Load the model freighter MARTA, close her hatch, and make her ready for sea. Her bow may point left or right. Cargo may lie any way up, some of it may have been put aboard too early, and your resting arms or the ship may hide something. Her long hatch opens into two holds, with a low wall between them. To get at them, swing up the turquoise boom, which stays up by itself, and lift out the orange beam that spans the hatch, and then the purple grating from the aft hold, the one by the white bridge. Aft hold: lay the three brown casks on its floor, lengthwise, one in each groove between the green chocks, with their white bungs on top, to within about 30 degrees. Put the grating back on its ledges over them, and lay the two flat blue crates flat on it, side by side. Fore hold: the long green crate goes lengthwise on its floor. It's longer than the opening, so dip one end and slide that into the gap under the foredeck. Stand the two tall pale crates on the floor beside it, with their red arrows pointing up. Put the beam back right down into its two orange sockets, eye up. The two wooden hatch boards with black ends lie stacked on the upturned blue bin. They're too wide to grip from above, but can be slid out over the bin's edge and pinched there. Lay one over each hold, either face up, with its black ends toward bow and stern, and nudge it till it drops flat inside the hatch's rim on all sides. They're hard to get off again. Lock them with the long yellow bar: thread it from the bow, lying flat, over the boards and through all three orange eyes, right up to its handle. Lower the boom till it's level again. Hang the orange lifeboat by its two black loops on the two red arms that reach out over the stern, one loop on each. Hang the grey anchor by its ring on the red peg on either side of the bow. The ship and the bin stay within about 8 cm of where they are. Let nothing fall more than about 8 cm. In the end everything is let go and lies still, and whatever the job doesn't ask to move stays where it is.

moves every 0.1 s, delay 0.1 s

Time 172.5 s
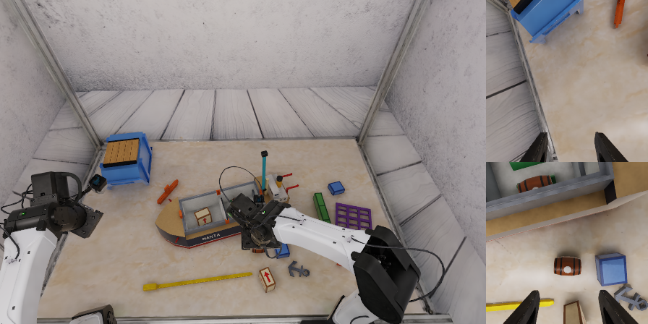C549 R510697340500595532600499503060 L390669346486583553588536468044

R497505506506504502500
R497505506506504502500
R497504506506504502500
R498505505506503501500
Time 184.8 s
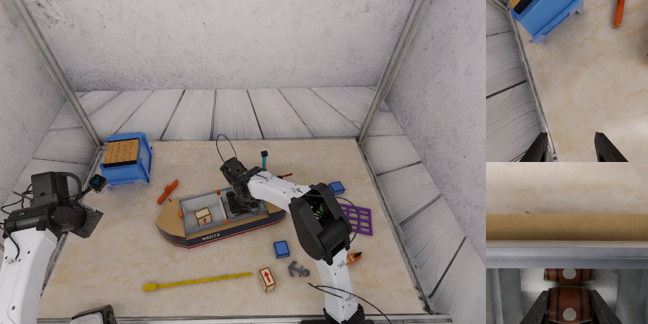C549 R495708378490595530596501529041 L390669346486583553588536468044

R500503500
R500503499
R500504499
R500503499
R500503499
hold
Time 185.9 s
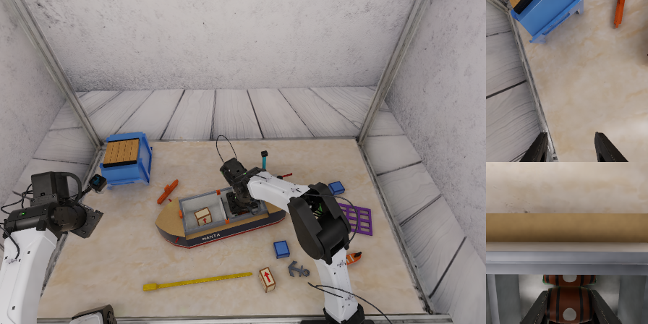C549 R495709378491595529596501529044 L390669346486583553588536468044

R500500500500500500512
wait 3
R501495499
R501490498
R501480498
R501470499
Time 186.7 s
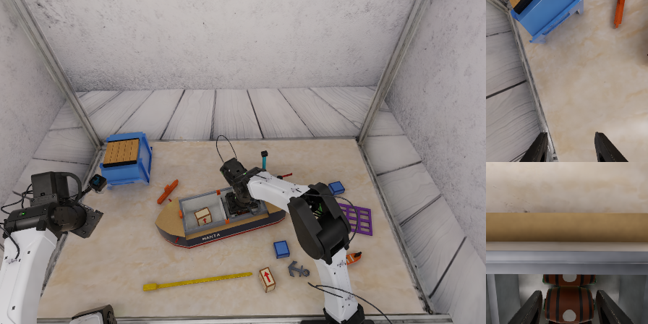C549 R495709378491595529596500529055 L390669346486583553588536468044

R500456501
R499446502
R504446494
R509448485501501501500
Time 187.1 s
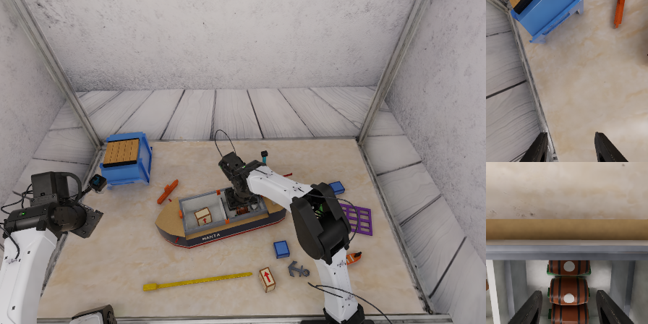C549 R495700379491595529596500529055 L390669346486583553588536468044

R518458471500502500500
R522467464499502499500
R525476461498503498500
R526482459498503498500
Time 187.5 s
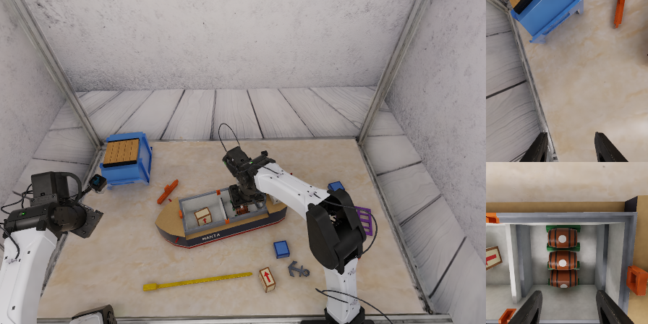C549 R501692370493596527596500527055 L390669346486583553588536468044

R525484459498503498500
R525484458498503499500
R518483470
R520484472499502499500 L514505504498504498500
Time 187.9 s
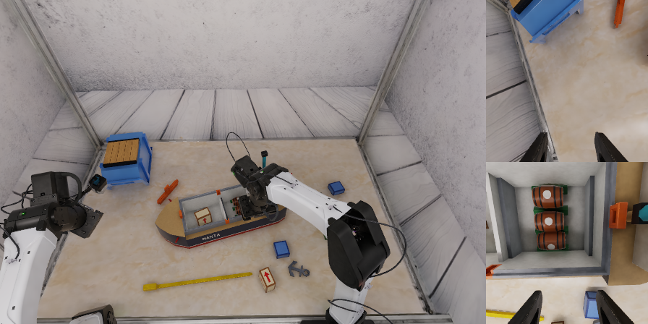C549 R509689359495597524597498525055 L390669346486583553588536468044

R523486471498502499500 L528509508496507497500
R529487466497502498500 L540513511493510495500
R524487473498502499500 L531510508494506496500
R527487479498502499500 L529508507494505496500
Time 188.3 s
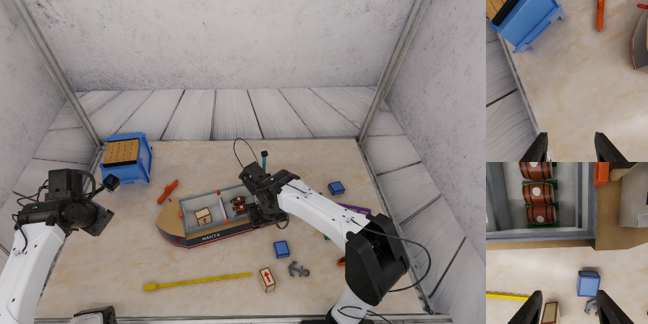C549 R515687350497598522597497525055 L400673350493587549584531456044

R533491483496503499500 L532506508495506496500
R542493483495503498500 L540508510493509496500
R533493485495501499500 L530507507494506497500
R532492486495500500500 L530507506494506497500
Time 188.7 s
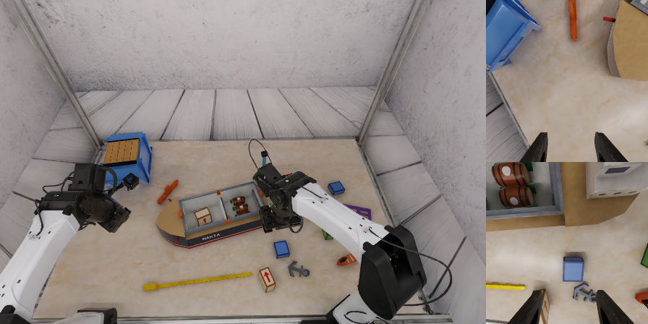C549 R526686348501598519598496520055 L410676353500590544580526446044

R534494488495500500500 L533507506494507497500
R542495488494501500500 L542509508492510497500
R531494489495499500500 L532507505493507497500
R528496493496499501500 L532508505493507497500
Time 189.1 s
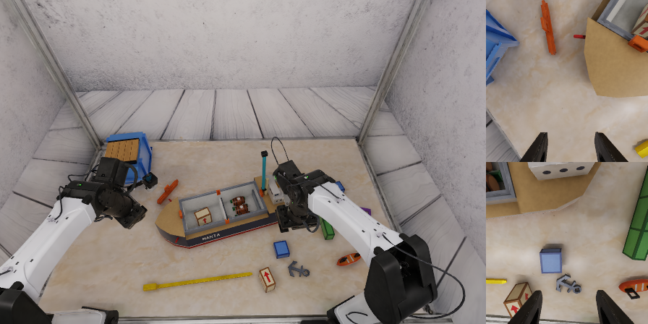C549 R538686347503599514599495515055 L421679356505592538574522437044

R528498498496499501500 L535508504492508497500
R535499501495501502500 L544510506490510497500
R526498500496500501500 L533508503492508497500
R521502506496498501500 L532509502492507498505
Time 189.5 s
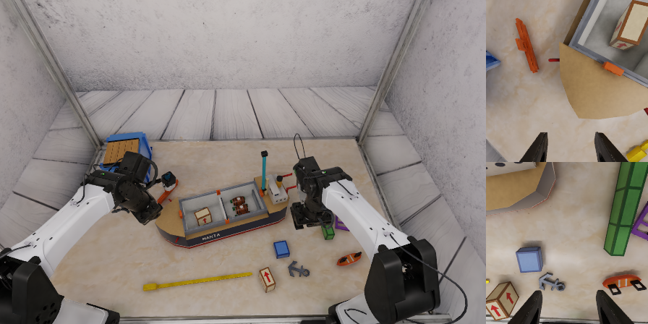C549 R548687349503599511599495511055 L432682359509595531567517428044

R519506514495498502500 L535508502491508498505
R523508523495500502500 L544511506490511499500
R517502521 L533509502491508498500
R514501524500499503500 L531510500491507499500
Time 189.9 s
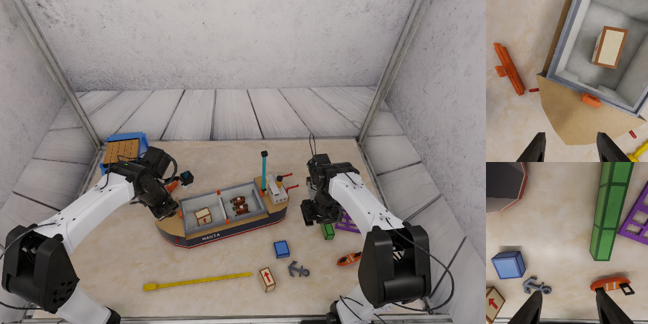C549 R556692353504600503600496509055 L443685363511596524560513421048

R514502527501499503500 L533509500490508500500
R518505532500500503500 L541510503490510500500
R515505526 L533511500490508500500
R511503523501499503500 L524509496491506500500
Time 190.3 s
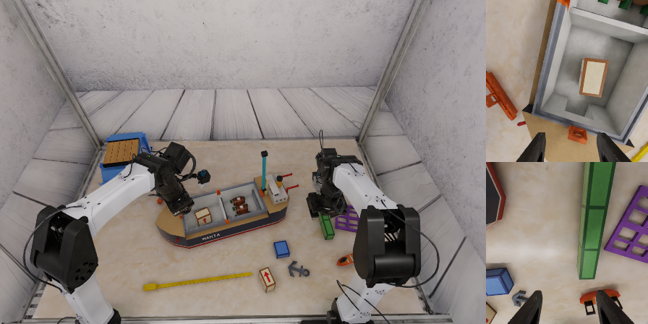C549 R561696361504600501600496507055 L453688367512598518553509416048

R508500520501499503500 L518506494492505500500
R508500520501500503500 L517505495493505500500
R507500517 L516507494493505500500
R506499513 L513507493493505500500
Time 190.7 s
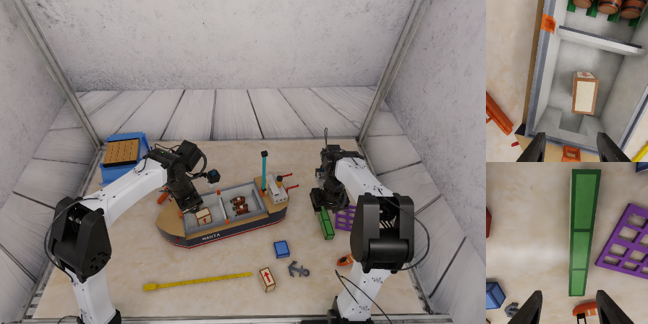C549 R564698366503600500600497507055 L458689368512598514550506414048

R504497512 L511506493493504500500
R503497511 L510505493494504500500
R503497511501500503500 L510505493494504500500
R503497510 L510505492494504500500
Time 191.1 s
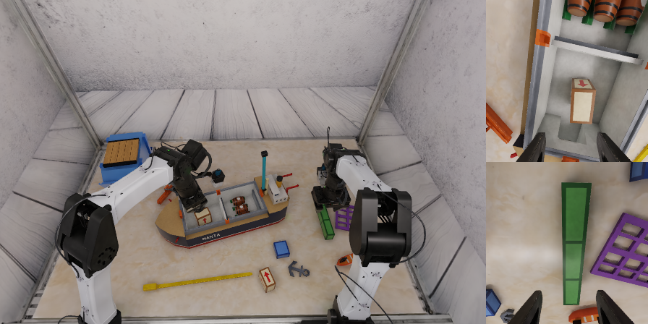C549 R566700369503600500600497507055 L460690369513598513548505413048

R504497511 L510505493494504500500
R502496507 L508504492495503500500
R500495505 L506504492495503500500
R499494503 L504504491495502500500
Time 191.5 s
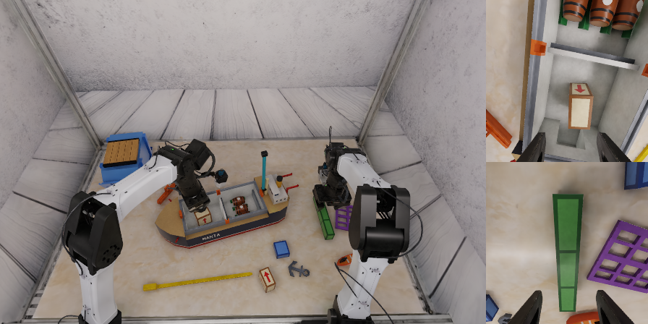C549 R567701371502600499600498506055 L462690369513599511547504412048

R498493503 L503503492495502500500
R498493503 L503503492495502500500
R499494502 L503503492495502500500
R499496500 L503503493496502500500
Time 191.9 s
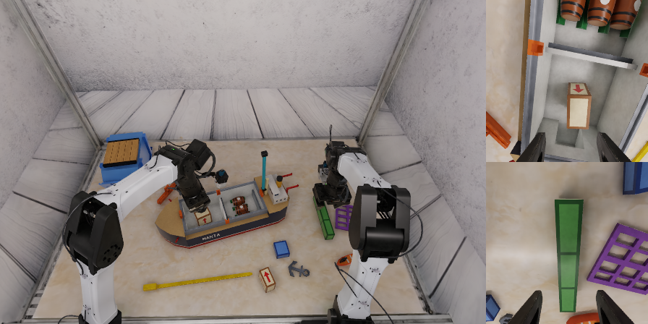C549 R567699372501600501600499507055 L462691368513599510546503411048

R499498498 L502502494497501500500
R499499498 L501501497
R500500498
hold
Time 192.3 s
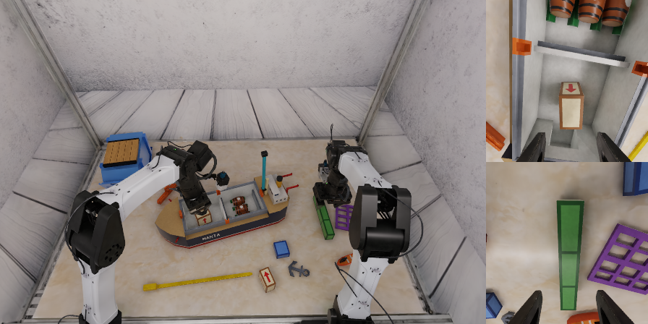C549 R567699372500600500600500507055 L463691367513599507545500411048

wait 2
L501510503501500499500
L503519504502500499500
L501528502
L500530500
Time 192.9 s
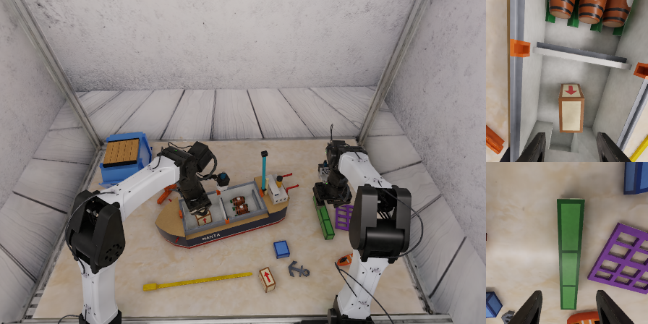C549 R567699372500600500600500507055 L463695367513599506545500411048

L500526501
L501521502501500499500
L501517502
L501516501
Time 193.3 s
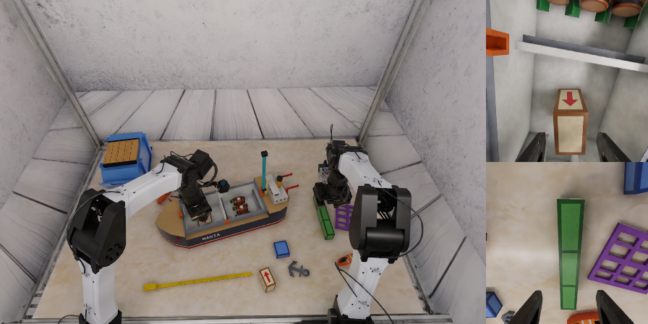C549 R567699372500600500600500507055 L463701367513599506545500411048

L500515500
L499515499
L499515499500500501505
L499514499499500501505
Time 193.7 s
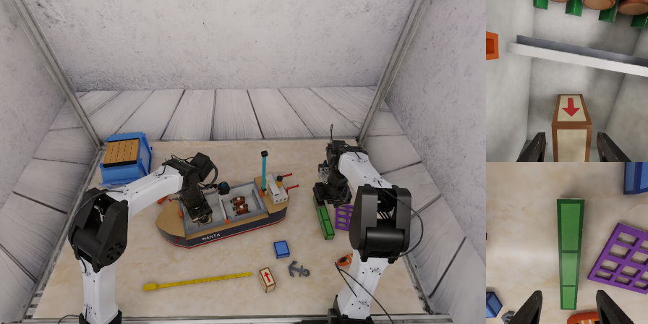C549 R567699372500600500600500507055 L463704366513599506545500411050

L499511499
L499508499
L499506499
L499505499
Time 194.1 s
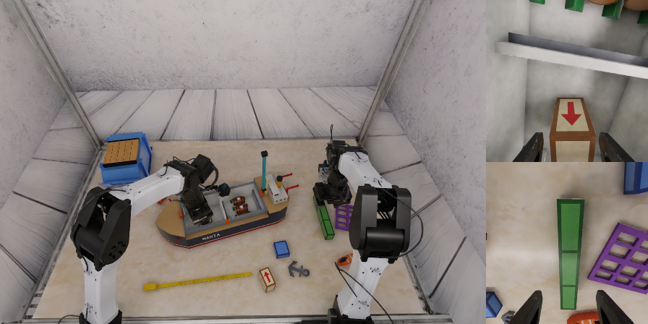C549 R567699372500600500600500507055 L463705367513599506545499411052

L499505499
L498505498
L498505498
L498503499
hold
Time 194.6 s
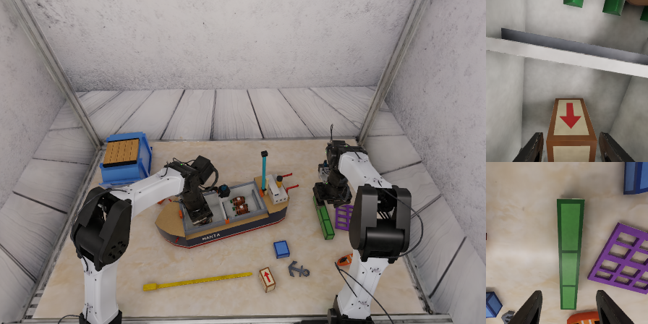C549 R567699372500600500600500507055 L463707366512599505545499411052

hold
hold
hold
L499500500501500500468
